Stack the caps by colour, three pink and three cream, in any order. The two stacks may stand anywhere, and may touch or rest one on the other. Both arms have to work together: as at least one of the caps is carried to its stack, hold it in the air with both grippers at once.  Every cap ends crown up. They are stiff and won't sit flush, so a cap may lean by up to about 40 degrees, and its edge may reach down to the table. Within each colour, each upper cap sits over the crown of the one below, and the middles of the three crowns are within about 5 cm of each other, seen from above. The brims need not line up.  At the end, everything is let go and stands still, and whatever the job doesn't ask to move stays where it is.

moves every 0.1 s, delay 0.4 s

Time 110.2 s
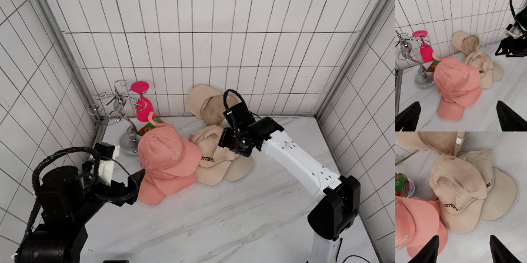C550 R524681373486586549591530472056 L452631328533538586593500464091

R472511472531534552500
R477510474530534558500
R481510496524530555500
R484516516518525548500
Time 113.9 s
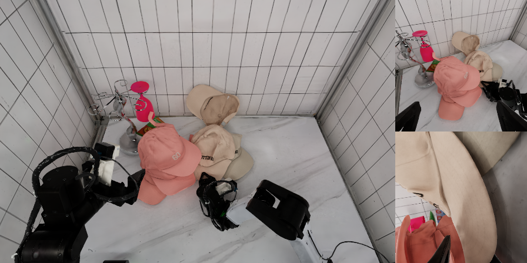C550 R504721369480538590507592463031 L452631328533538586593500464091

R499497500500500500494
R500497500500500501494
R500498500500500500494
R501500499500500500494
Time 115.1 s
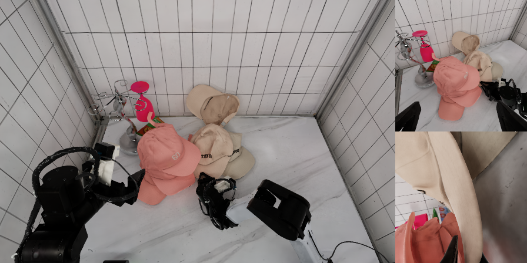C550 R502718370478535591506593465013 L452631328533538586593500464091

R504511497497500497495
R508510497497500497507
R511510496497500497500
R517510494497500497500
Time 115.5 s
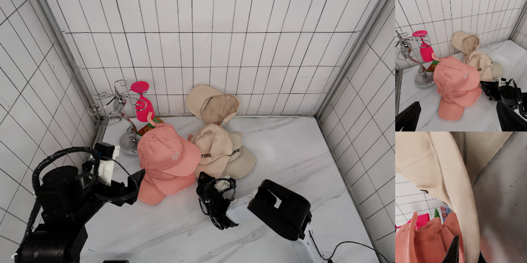C550 R502717370477535591505594465011 L452631328533538586593500464091

R523509495498500497500
R527509496498500497500
R527508497498501497500
R524507499498502497500
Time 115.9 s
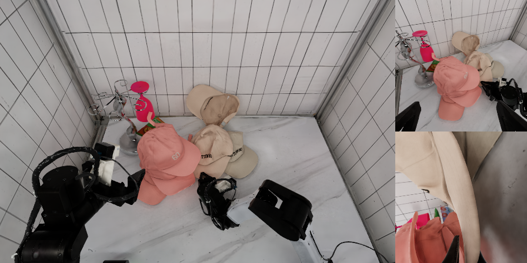C550 R503717369477536590506593465011 L452631328533538586593500464091

R519507500499502496500
R517506500499502497500
R517505500499502497500
R518505500499502497500
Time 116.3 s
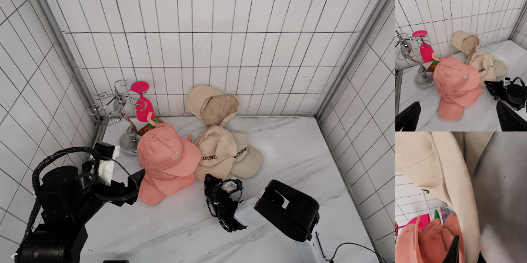C550 R509717368475536590506593464011 L452631328533538586593500464091

R518504501499503497500
R517503501499503497500
R515503501500503497500
R513504501500503497500
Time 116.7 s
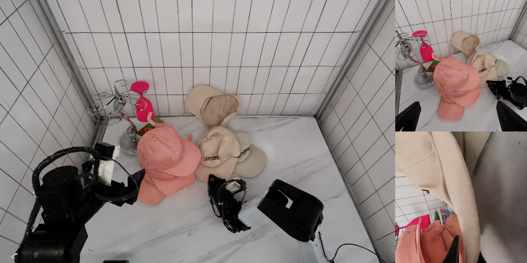C550 R512717367475537589506593463011 L452631328533538586593500464091

R510503502500503497500
R509503502500503497500
R509503502500503497500
R509503502500503497500
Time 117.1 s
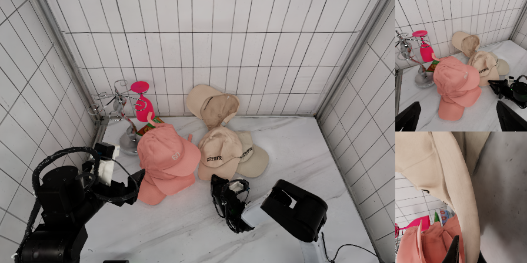C550 R514717367475537589507593463011 L452631328533538586593500464091

R508503502500503498500
R507503502500502498500
R506503501
R504503500
R503503500
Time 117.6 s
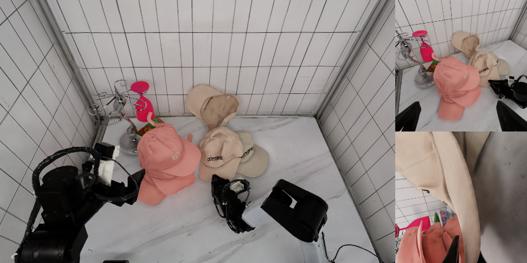C550 R515717367475537589507593463011 L452631328533538586593500464091

R501503499
R501503499
R500503499
R500503499
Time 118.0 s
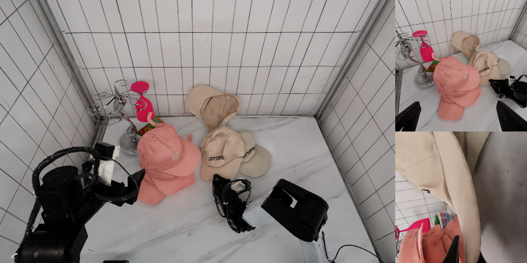C550 R516717368477537590507593464011 L452631328533538586593500464091

R500503499
R500503499
R500503499
R500502499
R500502499
R500502499
R502495500501500500490
R504488500503500500490
R507476499505500501490
R509463500508500502490
R512449502510500505490
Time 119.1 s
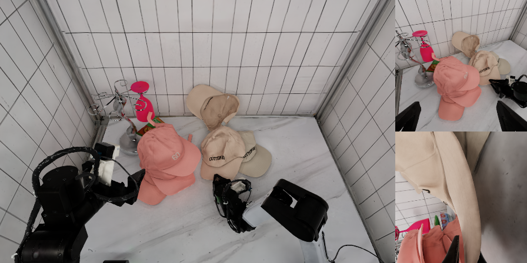C550 R517717368477537590507593464010 L452631328533538586593500464091

R511435505513499508490
R512423508515499511491
R510415509517498514491
R499423509517497515492
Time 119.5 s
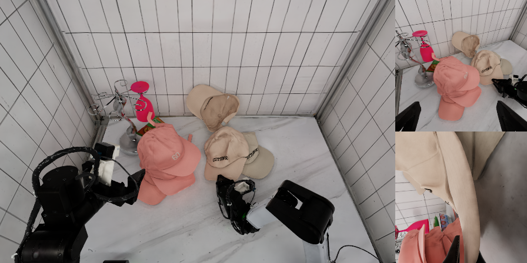C550 R522715366480537591514593465010 L452631328533538586593500464091

R487431510517496516492
R479437511517496517492
R477438511518496518492
R477436513519496520492
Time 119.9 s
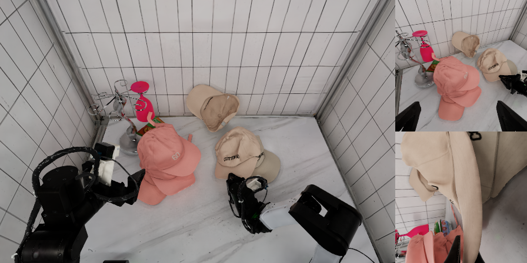C550 R533708365485539591518591464008 L452631328533538586593500464091

R477434513519497520492
R478436513519497520492
R480441513518498519492
R483453510515498516492
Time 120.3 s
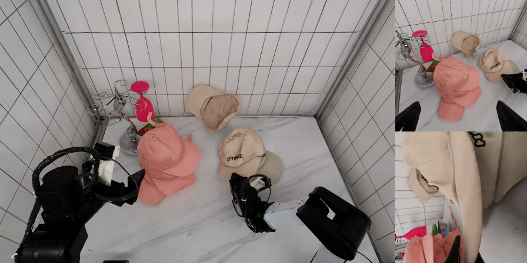C550 R534709365485541590521590463008 L452631328533538586593500464091

R489468507511499512492
R493477504508500509492
R495481504507500507492
R497484503506500506492
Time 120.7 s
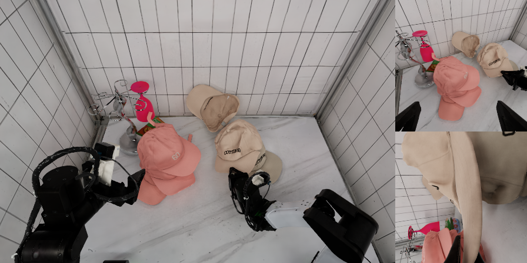C550 R530698367480531593512595471008 L452631328533538586593500464091

R498488503504500505492
R499493502503500503492
R500497501
hold
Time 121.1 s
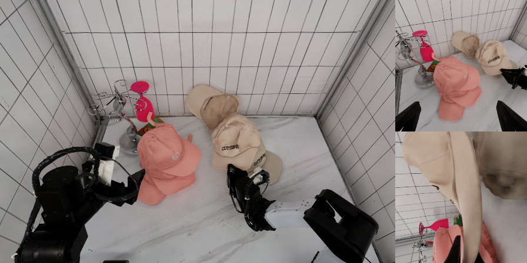C550 R528695368478525594508597476008 L452631328533538586593500464091

hold
R501503500
R501503500
R501503500
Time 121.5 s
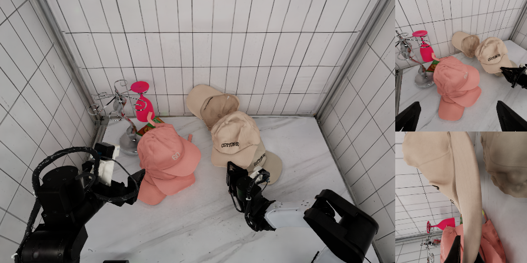C550 R528692368477521595504598479008 L452631328533538586593500464091

R501503500
R501503500
R501503500
R501503500
R510503504
R518503509
R532495516
R540487520498499499492
R544470523498496499492
R544460525497494499492
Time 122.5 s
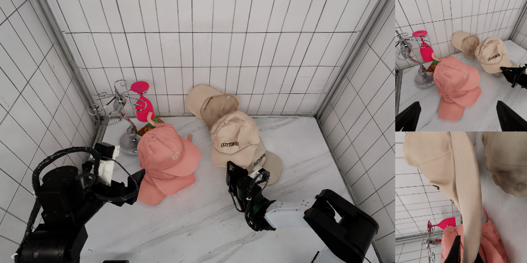C550 R529692370476522595504598479008 L452631328533538586593500464091

R547464529496491499492
R549472531495489499492
R553495530494488499492
R553511528493487500492
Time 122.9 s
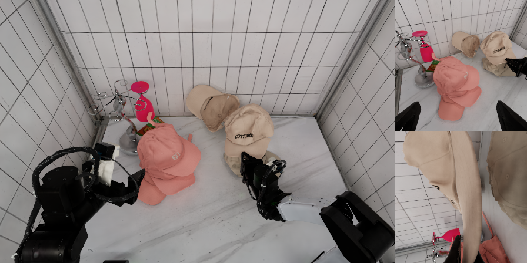C550 R546684379480522596501598478008 L452631328533538586593500464091

R553522526495486501492
R553528525497486502492
R553529521500486503492
R553524519504486503492
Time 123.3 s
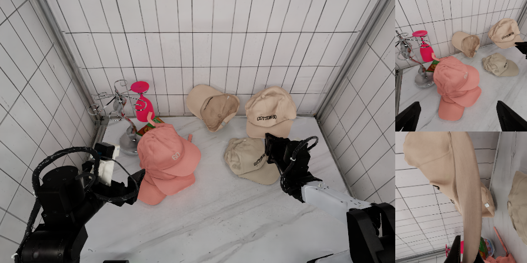C550 R570674391479522595500597477008 L452631328533538586593500464091

R553521517508487502492
R553521515510487501492
R546527512510488500492
R539531509510489500492
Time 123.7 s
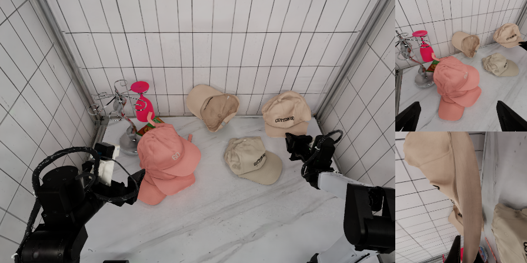C550 R593688399473529592496595469008 L452631328533538586593500464091

R523532505509490499492
R511530503508492498492
R500522502507493497492
R496515502507494497492
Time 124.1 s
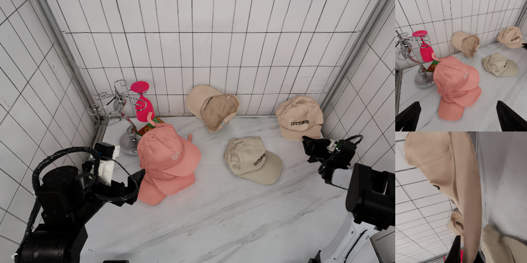C550 R614700403468525592493596472008 L452631328533538586593500464091

R497512502507496497492
R498512502506496497492
R498512501504497497492
R498512501503498498492
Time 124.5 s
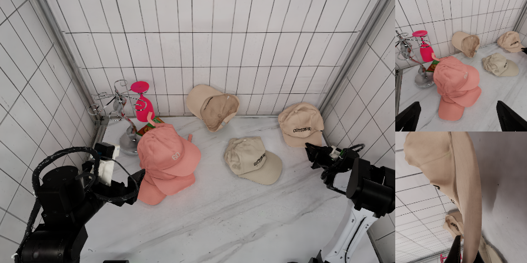C550 R617710404464522590493596474008 L452631328533538586593500464091

R498509501503498498492
R499509501503498498492
R499508500503498498492
R498506500502498498492
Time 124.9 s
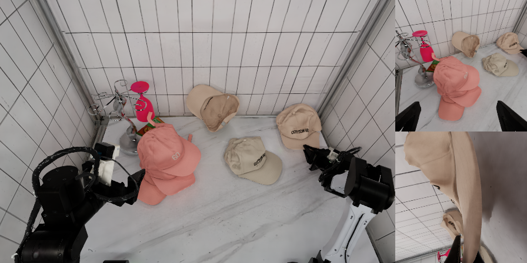C550 R617713404463520590494597476008 L452631328533538586593500464091

R498506499500498496538
R498508499498497494538
R499509499496497493527
R499511498494497492500
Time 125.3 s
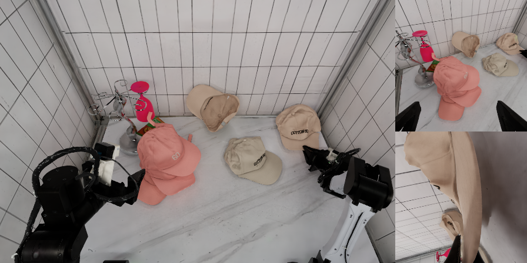C550 R617715404463520591495597477008 L452631328533538586593500464091

R499510497493498492500
R499507497493498492500
R501505498494498491500
R500505498493498491500
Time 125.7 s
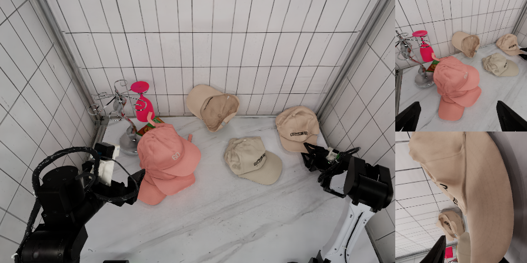C550 R617717404462523590501597475045 L452631328533538586593500464091

R499505498494499494500
R498504498496499496500
R497503498497499498500
R497502499
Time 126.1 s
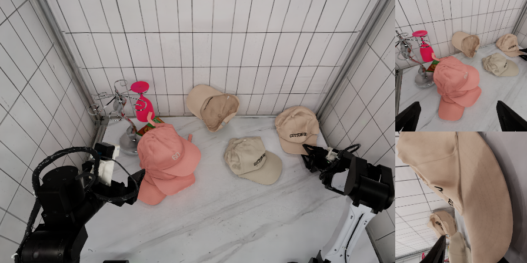C550 R618718404463531588510595471045 L452631328533538586593500464091

R497500499
R498499500
R498498500
R498497501
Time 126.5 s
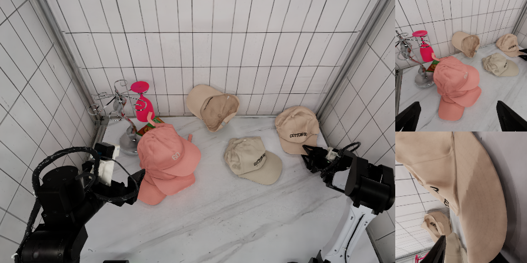C550 R618720403463534586513594468045 L452631328533538586593500464091

R498498501
hold
hold
hold
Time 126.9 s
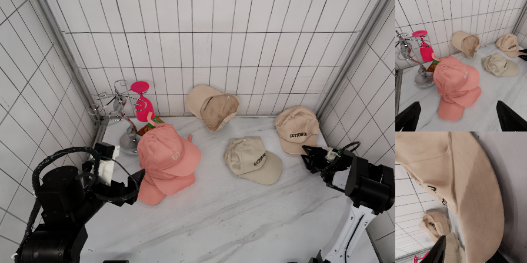C550 R618720403463535586513593467045 L452631328533538586593500464091

hold
R503500493
R506499487
R509499479
R510500472
R510502471
R508503473
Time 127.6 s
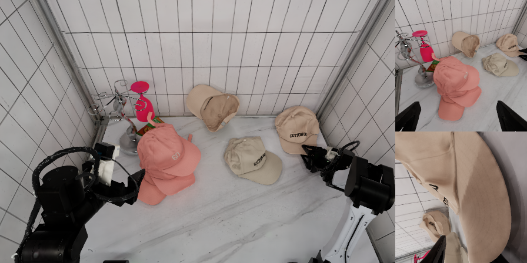C550 R617719403463535586514594468045 L452631328533538586593500464091

R493496472500490501500
R480490468501482502500
R466484462502471502500
R457483457502464503500
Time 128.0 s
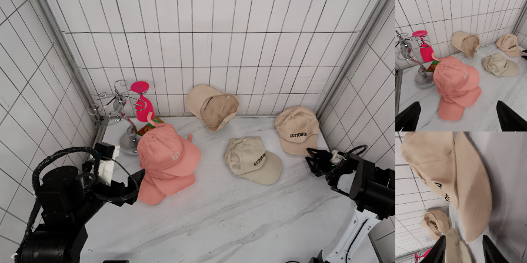C550 R621717396465535587514594468045 L452631328533538586593500464091

R450491455501459504500
R447496455501456505500
R445507456500456507500
R443519455498456509500
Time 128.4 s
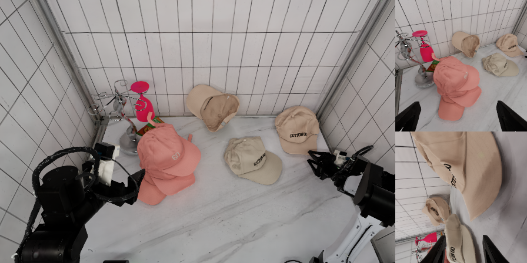C550 R616711389448534579522594474045 L452631328533538586593500464091

R440534456495456511500
R437537457494456511500
R444529462495461511500
R453522465495467511500
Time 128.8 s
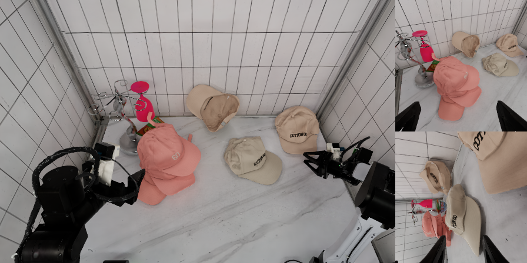C550 R607707383426534557536593491045 L452631328533538586593500464091

R467513469493479510500
R481504472491490509500
R491499479491497508500
R495501486491499507500
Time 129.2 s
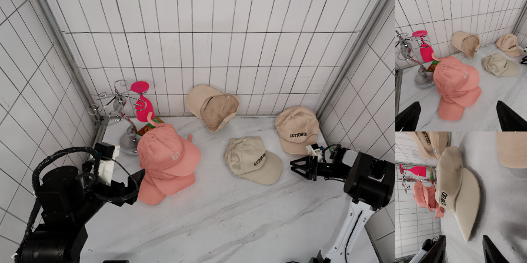C550 R593718379409533526536593506045 L452631328533538586593500464091

R497503488490500506500
R498504490490501506500
R498505491491501505500
R499505493492501504500
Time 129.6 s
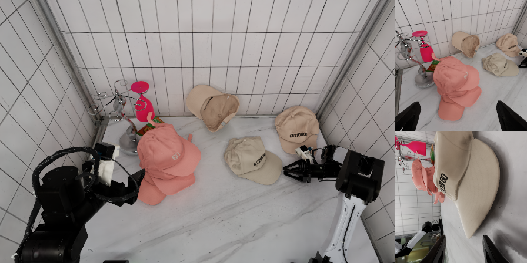C550 R589718375406531517533594510045 L452631328533538586593500464091

R499503496495501503500
R500501498497501502500
R500502498498501502500
R500502499
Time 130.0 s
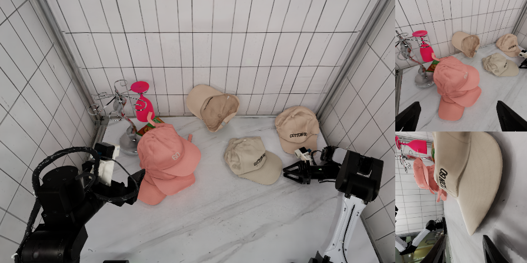C550 R588718373405529514530595505045 L452631328533538586593500464091

R500502499
R499503499
R499503499
R500503499
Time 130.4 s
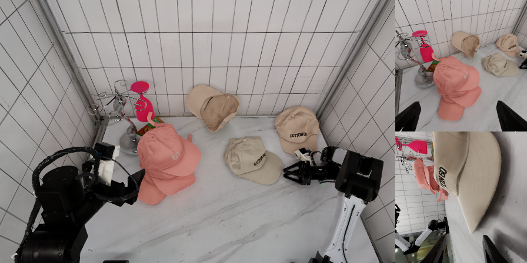C550 R588718372405529514530595504045 L452631328533538586593500464091

R499503499
R499503498
R494506501498499501500
R488509504497498501500
R480511506497498500500
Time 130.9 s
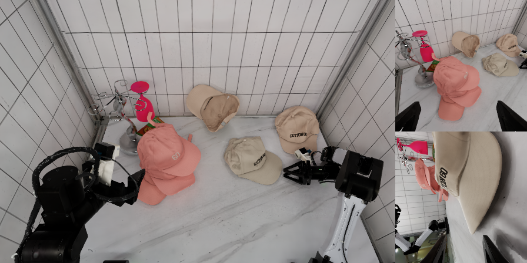C550 R588718372405528515529596504045 L452631328533538586593500464091

R474513506
R471514506
R469513506502496499500
R474511505502496499500
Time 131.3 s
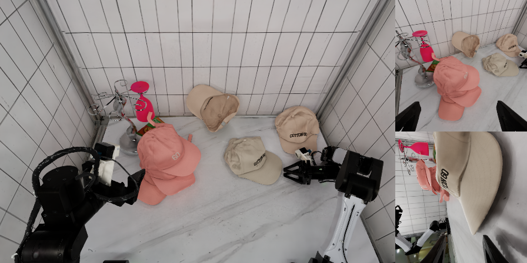C550 R588717373405527515528596501045 L452631328533538586593500464091

R500500500500500500500
R500500500
hold
R498500500
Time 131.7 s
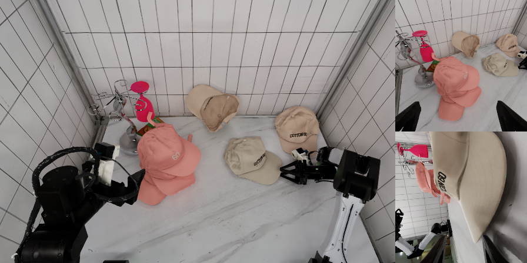C550 R585718374405527516527596499045 L452631328533538586593500464091

R494500500499498499500
R489501501499497498500
R486502502499496497500
R484502502500495495500
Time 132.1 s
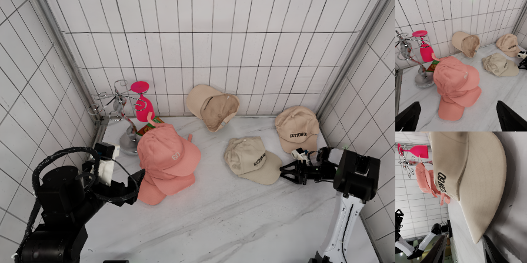C550 R585718374405527516527596499045 L452631328533538586593500464091

R481503503501494494500
R478503504502493493500
R479501504503493493500
R483500504503494494500
R489494504505495495488
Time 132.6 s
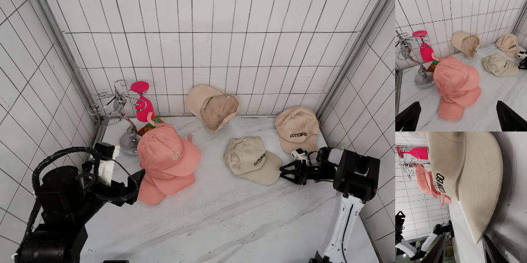C550 R584719374405528515527596496045 L452631328533538586593500464091

R493490504506496497488
R494482504507496499479
R494475504508496502485
R494468505508496504481
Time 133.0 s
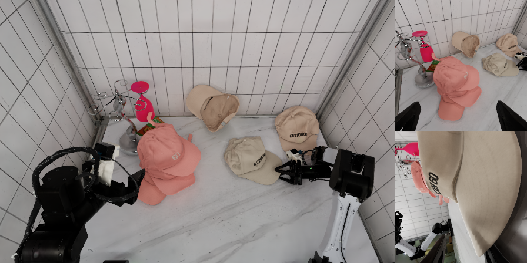C550 R580720374405529512528596495040 L452631328533538586593500464091

R493464506509497506488
R492461506508498506486
R490460505508498504492
R492465505507498501494
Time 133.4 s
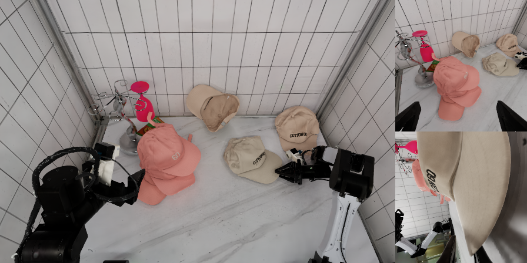C550 R580718373404526511526596497013 L452631328533538586593500464091

R493468504507497499495
R487462501507496498495
R481454497506496497495
R471446493505497497495
